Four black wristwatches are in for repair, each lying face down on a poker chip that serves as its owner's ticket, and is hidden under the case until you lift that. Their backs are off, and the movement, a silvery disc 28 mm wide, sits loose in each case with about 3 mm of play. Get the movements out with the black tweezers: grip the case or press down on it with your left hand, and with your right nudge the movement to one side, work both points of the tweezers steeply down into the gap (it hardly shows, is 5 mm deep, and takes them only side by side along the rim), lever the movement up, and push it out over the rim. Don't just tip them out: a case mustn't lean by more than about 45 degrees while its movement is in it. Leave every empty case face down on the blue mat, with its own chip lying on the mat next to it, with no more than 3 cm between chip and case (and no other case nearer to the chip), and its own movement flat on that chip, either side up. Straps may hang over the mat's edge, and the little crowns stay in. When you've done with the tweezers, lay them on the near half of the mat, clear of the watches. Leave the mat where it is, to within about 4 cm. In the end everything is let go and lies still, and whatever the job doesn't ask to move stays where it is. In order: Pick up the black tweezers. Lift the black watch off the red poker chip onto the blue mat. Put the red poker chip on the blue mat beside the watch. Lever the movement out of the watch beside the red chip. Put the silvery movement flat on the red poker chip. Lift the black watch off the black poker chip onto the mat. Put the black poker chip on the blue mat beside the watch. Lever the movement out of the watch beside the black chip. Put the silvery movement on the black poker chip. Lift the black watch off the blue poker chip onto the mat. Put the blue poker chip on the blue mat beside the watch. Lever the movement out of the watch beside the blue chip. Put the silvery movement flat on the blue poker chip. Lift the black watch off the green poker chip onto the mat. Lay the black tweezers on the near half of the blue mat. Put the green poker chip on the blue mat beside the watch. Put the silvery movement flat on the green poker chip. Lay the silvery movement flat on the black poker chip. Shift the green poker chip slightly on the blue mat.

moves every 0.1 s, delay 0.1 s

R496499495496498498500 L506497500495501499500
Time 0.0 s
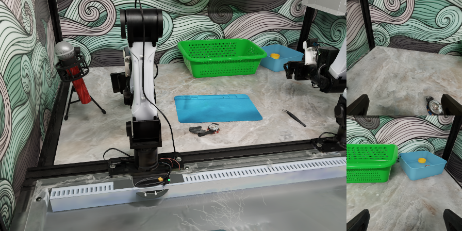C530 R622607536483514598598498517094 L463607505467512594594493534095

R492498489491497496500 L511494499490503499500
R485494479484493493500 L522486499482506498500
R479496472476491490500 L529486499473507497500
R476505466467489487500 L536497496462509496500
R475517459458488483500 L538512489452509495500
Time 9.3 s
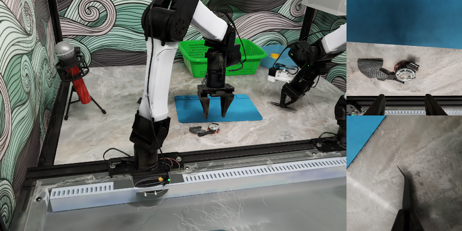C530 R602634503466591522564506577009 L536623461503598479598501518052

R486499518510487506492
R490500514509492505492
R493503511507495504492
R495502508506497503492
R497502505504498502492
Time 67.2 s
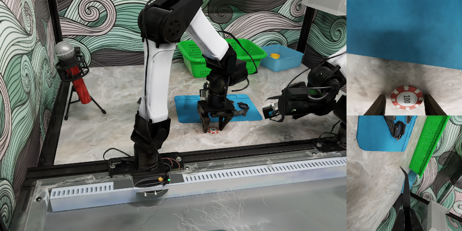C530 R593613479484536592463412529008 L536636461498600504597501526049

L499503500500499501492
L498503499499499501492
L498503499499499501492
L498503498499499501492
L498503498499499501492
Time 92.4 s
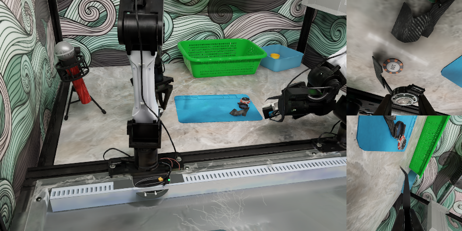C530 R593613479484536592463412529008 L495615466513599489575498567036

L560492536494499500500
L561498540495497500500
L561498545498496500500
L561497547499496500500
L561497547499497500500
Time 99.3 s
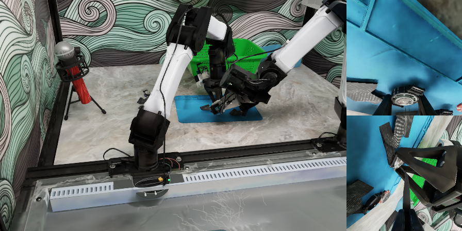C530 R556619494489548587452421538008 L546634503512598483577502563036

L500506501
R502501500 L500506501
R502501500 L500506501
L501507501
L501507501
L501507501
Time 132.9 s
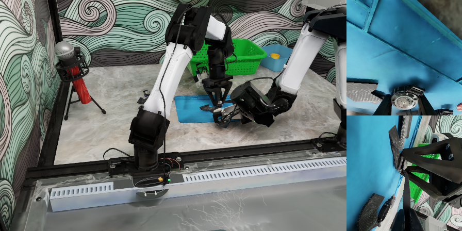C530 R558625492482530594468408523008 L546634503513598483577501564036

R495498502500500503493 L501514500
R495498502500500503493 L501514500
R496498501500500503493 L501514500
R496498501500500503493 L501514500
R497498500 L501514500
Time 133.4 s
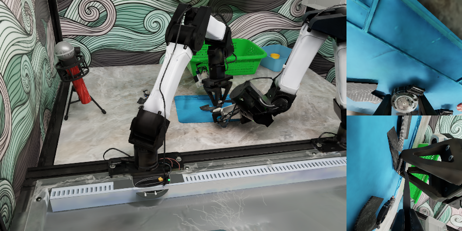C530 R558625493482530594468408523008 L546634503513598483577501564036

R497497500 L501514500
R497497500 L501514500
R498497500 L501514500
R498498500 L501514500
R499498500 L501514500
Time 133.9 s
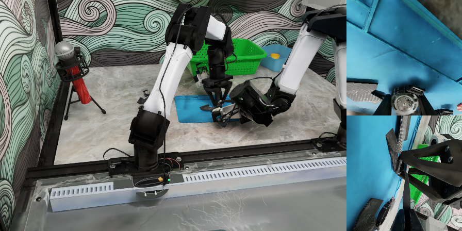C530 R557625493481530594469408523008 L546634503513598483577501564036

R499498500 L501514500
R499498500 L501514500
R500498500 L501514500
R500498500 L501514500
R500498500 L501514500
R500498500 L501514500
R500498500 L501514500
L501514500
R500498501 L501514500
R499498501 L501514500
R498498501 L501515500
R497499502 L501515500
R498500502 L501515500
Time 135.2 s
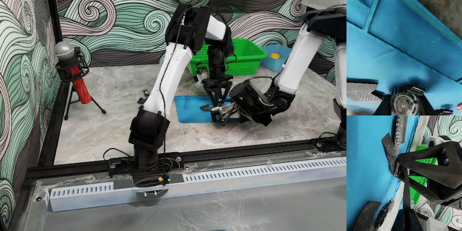C530 R556625493480530593470407523008 L546634503513598483577501564036

R499501502 L501514500
R500501502 L501514500
R501500502 L501514500
R501500502 L501514500
R502501502 L501515500
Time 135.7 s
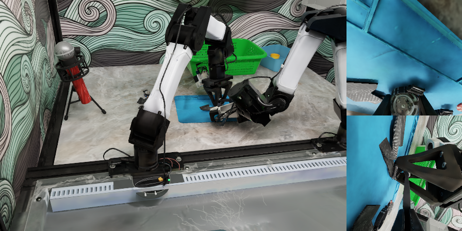C530 R555625493480529594470407523008 L546634503513598483577501564036

R502500502 L501515500
R502501502 L501515500
L501515500
L501514500
L501514500
L501514500
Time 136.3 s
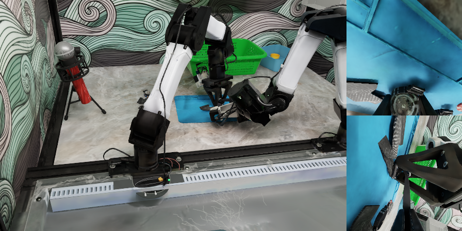C530 R555625494481529594470407523008 L546634503513598483577501564036

R500500500 L501514500
R499500501 L501514500
R498500501 L501514500
R498500502 L501515500
R497499502 L501515500
R497498502 L501515500
R496497501 L501515500
R496497501 L501515500
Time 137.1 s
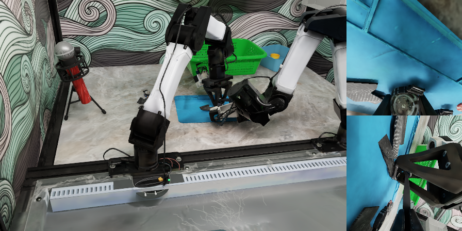C530 R555625494482529594469408523008 L546634503513598483577501564036

R496497501 L501514500
R497497501 L501514500
R496496501 L501514500
R496495501 L501514500
R495494501 L501514500
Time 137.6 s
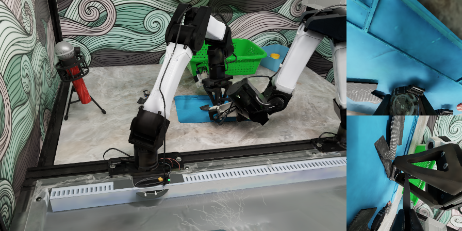C530 R555624495482529594469407523008 L546634503513598483577501564036

R495494501 L501515500
R496493501 L501515500
R496493501 L501515500
R497494500 L501515500
R497494500 L501514500
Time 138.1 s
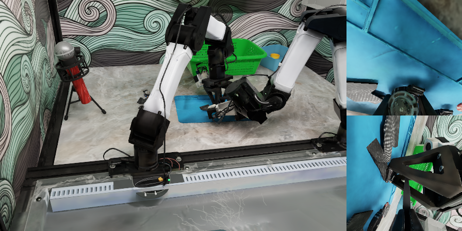C530 R554623495482529594469408522008 L546634503513598483577501564036

R497494500 L501514500
R498494500 L501514500
R497494499 L501514500
R497494499 L501515500
R497495499 L501515500
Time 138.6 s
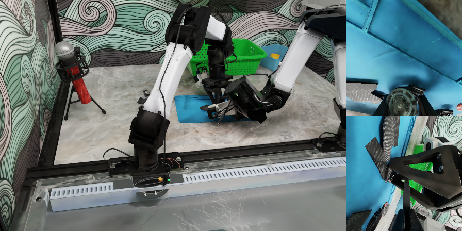C530 R554623495482529594469408523008 L546634503513598483577501564036

R498498499 L501515500
L501515500
L501514500
L501515500
L501514500
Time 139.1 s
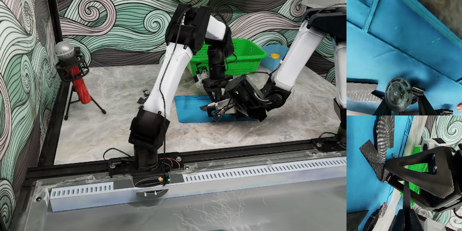C530 R553622495481529594469408523008 L546634503513598483577501564036

R507496496 L501514500
R513492492 L501514500
R527490482 L501514500
R539492472499500499493 L501514500
R550493464498501495493 L502511499
R557492463496503492493 L502507499
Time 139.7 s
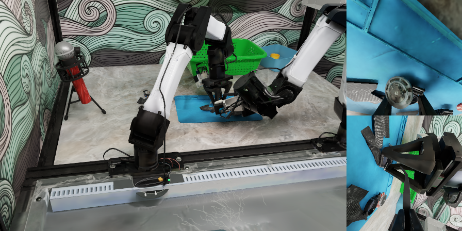C530 R560616487477531592471407524008 L546634503513598483577501564036

R557494469497505490493 L503504498
R557497476498506487493 L503500498
R543500489500506489493 L504497498
R530499498502505492493 L505494498
R520499503503504495493 L509493495
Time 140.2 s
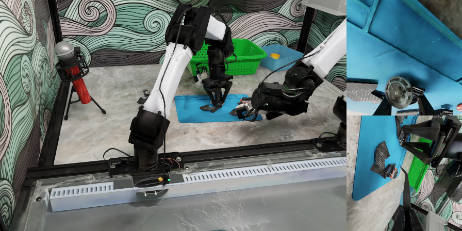C530 R574614477481539590464412530008 L546634502513598483577501564036

R511498502503503497493 L512492492
R508498502503502498493 L514492490
R506498502503501498493 L515492489
R503498502503501499493 L512492491500495500500
R502498502 L509492493500491500500
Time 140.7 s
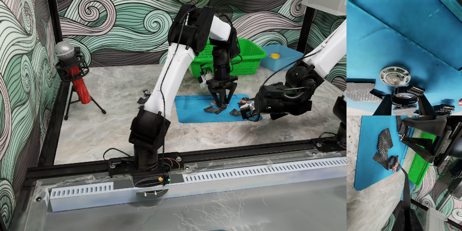C530 R576614477484538591464412531008 L550633500512598482577502563036

R501499501 L506493496500482500500
L505493498501475499500
L505493499501472499500
L506494500501473498500
L507493502502481498500
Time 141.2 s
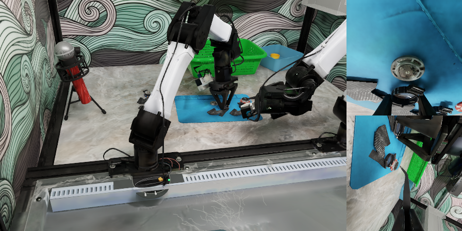C530 R577613478484536592464411529008 L550634498514598485558504582036

L507494502502489498500
L507494502502494498500
L506493501501497498500
L505493500
L505493500
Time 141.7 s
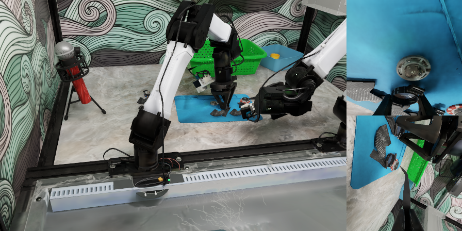C530 R577613478484536592464411529008 L551634498515598487549503587036

L504494501
L503494501
L502495501
L501497501
L501498501
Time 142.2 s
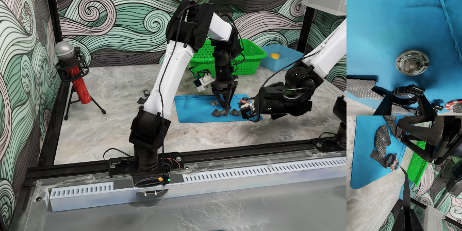C530 R577613478484536592464411529008 L552632498517598488549502587036

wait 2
L500503501
L500507501
L500507501
L500507501
L499507499
L498507499
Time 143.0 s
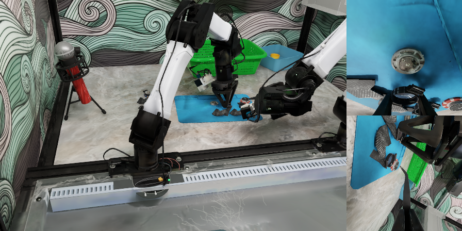C530 R577613478484536592464411529008 L553632499518598489549501587036

L498507498499501501514
L498507498499501501512
L498507498499501501507
L498507497
L497507497
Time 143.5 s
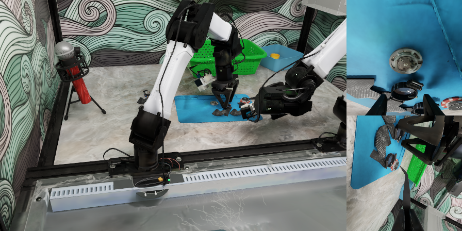C530 R577613478484536592464411529008 L553632499518598490549500587048

L498506497
L498499498
L499492499
L499487499
L499482500
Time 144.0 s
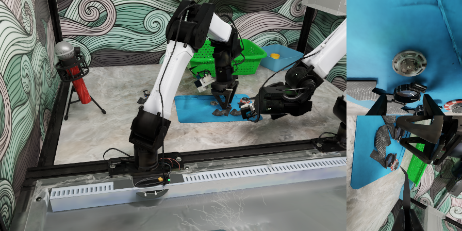C530 R577613478484536592464411529008 L552633498517598488549502587048

L492475496501503501500
L485471491502506501500
L466473478503512502508
L450475468504516503508
L435484463505519505505
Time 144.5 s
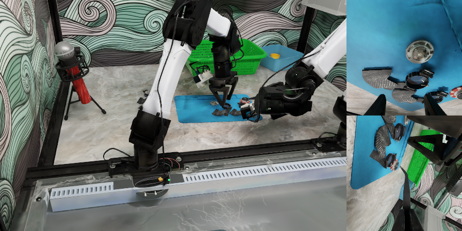C530 R577613478484536592464411529008 L546626491515598487558502582055

L431491466508521505500
L431497467509523505500
L432499468510525504500
L433499470511526504500
L433500471511527504500
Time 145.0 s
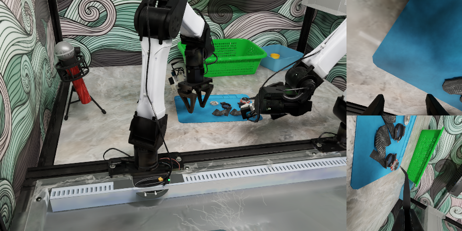C530 R577613478484536592464411529008 L517625473508599489576501566055

L434500471510527505500
L435501470509527506500
L443501474508525506500
L450501477507523505500
L469500488505518504500
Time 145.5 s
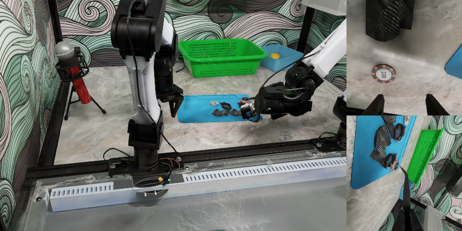C530 R577613478484536592464411529008 L493626460503600497589499545055

L483499495502513504500
L493498501501509503500
L496499501500505502500
L496499501500502502500
L497499501
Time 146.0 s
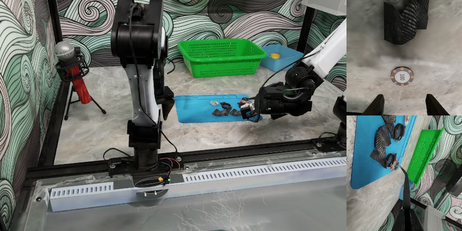C530 R577613478484536592464411529008 L489626458501600499594499535055

L497499501
L498499501
L498499501
hold
hold
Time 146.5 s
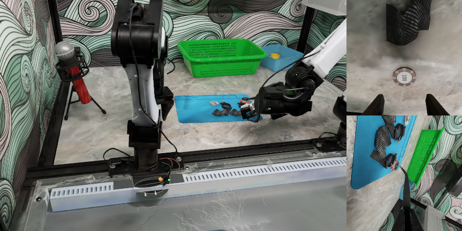C530 R577613478484537592463412529008 L489626458500600499594501534055

L500498501
L500498502
L500498502
hold
hold
hold
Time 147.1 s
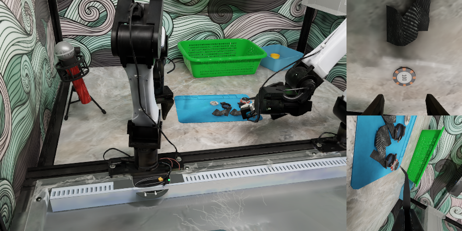C530 R577613478484537592463412529008 L489626458500600499594501534055

hold
L500507500
L500515500
L500524499
L499531498
L499529500
L500524503
L501515505503500500500
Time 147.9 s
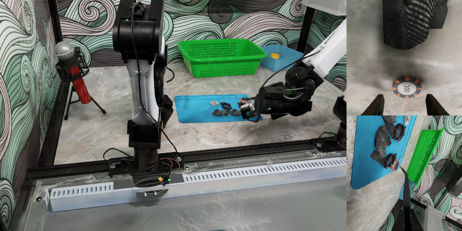C530 R577613478484537592463412529008 L488634457500600496594502535055

L501509503503500500500
L500506501
L500505499
L500505497
L500505497
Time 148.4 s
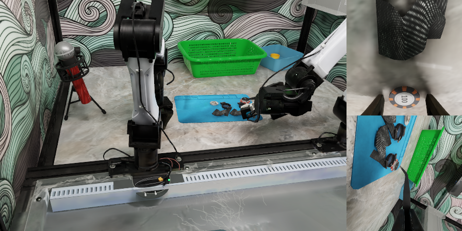C530 R577613478484537592463412529008 L488635459500600499594500535055

L500504497
L500502499
L500502498
L500502498
L500502498
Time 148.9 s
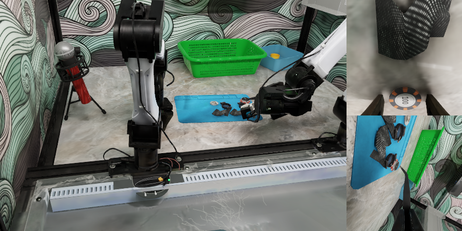C530 R577613478484537592463412529008 L488636458500600499594500535055

L500502498
L500502498
L500502498499500500495
L499502498499500500495
L499502498499500500492
L500502498499500500492
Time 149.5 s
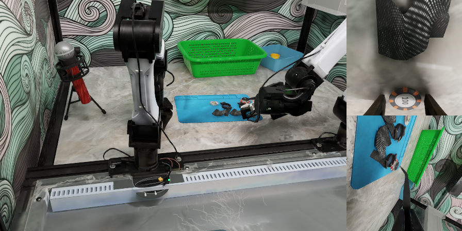C530 R577613478484537592463412529008 L488636458500600500594500535049

L500502498499500500492
L500502498499500500492
L500502497499500500492
L501502497499501500492
L501502497498501500492
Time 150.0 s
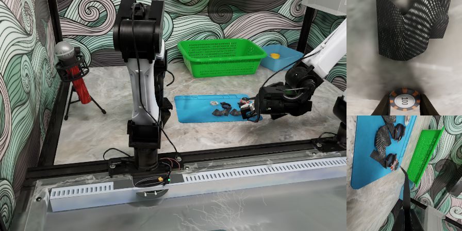C530 R577613478484537592463412529008 L488636459500600500594500535038

L500502497498500500495
L500502497498500500495
L500502497498500500506
L500502497
L500502497
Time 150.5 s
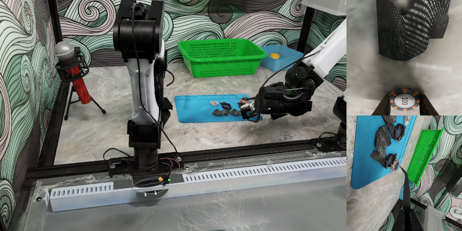C530 R577613478484537592463412529008 L488636459500600500594500535038

L500502497
L500502497
L500502497
L500502497
L500502497
L500497497
L500492498
L500488499
L500483499
L501472503
L503463507
L520462520502502500500
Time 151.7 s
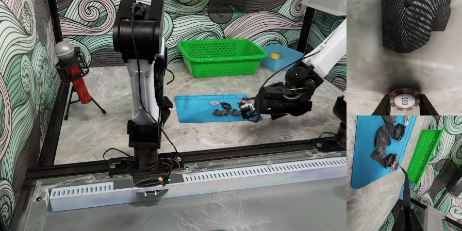C530 R577613478484537592463412529008 L488632458499600498594501535038

L537466529501504500500
L554477540499505499500
L560487546499503499500
L563492550499502499500
L565493551501501499500
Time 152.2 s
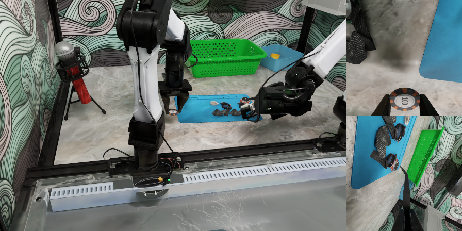C530 R577613478484537592463412529008 L508625474498600498597502523038

L567492554502502499500
L566492552501502499500
L565493550500503499500
L563494548499503500500
L562494545498504500500
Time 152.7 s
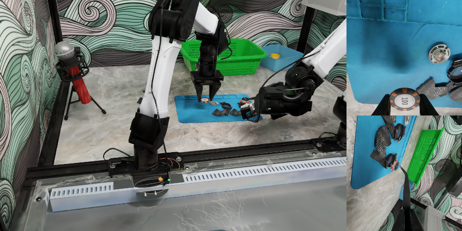C530 R577613478484537592463412529008 L536625497500600502599500516038

L561495543497505501500
L544506529496505502500
L528518514495504502500
L507516496494502503500
L501508494495501503500
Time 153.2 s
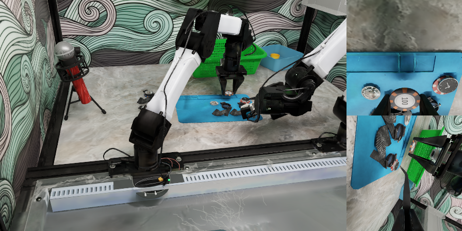C530 R577613478484537592463412529008 L554630511499600501599500511038

L502498497
L503495498
L503497498
L502499498
L503499498
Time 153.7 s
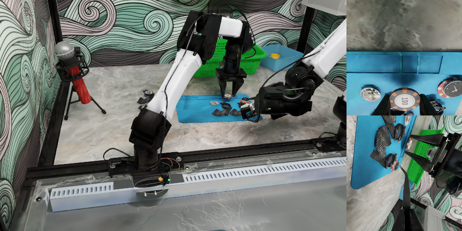C530 R577613478484537592463412529008 L554630511499600500599501510038

L502499499
hold
hold
hold
hold
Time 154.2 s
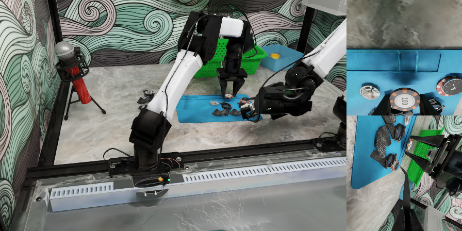C530 R577613478484537592463412529008 L555630510498600499599502510038

L500506499
L499512498
L499517498
L499518499
L502509502
L502505502502500498500
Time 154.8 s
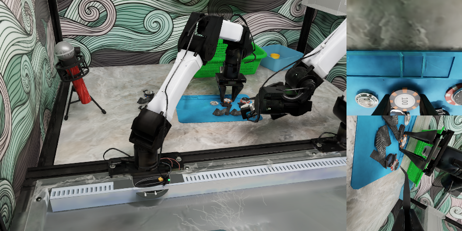C530 R577613478484537592463412529008 L554634510498600498599502510038

L500503500
L501501501
L501499502501500498514
L501499501501500498510
L501499501501500498506
